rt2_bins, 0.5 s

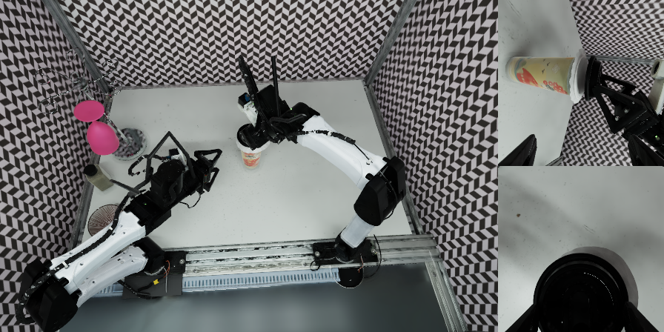R 341 -29 212, 44 36 -82, 63 -78 0, 67. L 242 87 214, 69 -66 -29, 22 -20 96, 79. Camera -146 15 927, 46 -3 -89, -6 -100 0

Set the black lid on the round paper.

0 128 128 124 128 128 128 101 128 128 128 128 128 128 39
